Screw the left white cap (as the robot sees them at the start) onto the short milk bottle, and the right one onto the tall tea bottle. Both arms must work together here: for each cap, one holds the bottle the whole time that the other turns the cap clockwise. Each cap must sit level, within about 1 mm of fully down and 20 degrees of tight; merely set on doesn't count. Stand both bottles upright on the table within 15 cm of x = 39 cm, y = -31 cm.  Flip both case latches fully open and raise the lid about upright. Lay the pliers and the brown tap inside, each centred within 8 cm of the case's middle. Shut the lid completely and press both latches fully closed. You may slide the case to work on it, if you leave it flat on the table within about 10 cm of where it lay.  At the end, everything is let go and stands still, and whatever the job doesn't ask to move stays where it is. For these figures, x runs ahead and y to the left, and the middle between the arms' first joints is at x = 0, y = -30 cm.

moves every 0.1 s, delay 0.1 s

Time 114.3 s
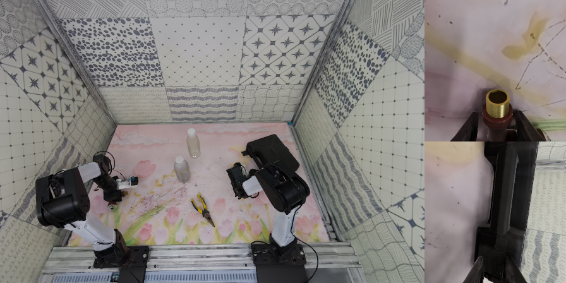C551 R559711370568538563531408522022 L386721344502600499535499406040

R500514495494498502500
R500515494493498502500
R500515494493498502500
R500515495493498502500
R500515494493498502500
R500515494493498502500
R500515494493498502500
R498516494493498502500
R497517493493498502500
R494517492493498502500
R491517492493498502500
R490516491493498502500
R488516490493498502500
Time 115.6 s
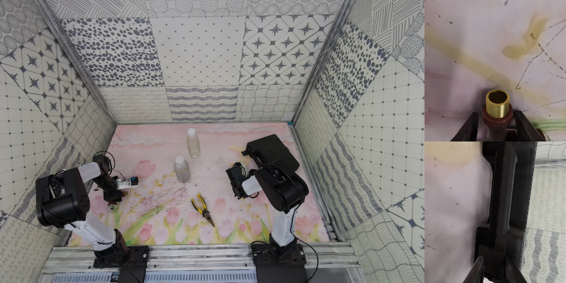C551 R559711370569537562531407521022 L386721344502600499535499406040

R486515489492497503500
R485515489492497503500
R486512490492497503500
R488500494497499501500
R490488499
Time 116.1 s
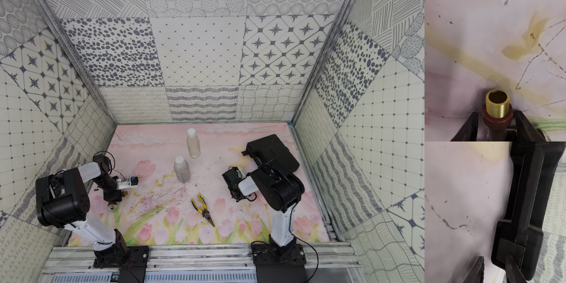C551 R556716366567543561531410530022 L386721344502600499535499406040

R493481501
R497480502503501501500
R498478504504501502500
R497482505504501502500
R497485505504501502500
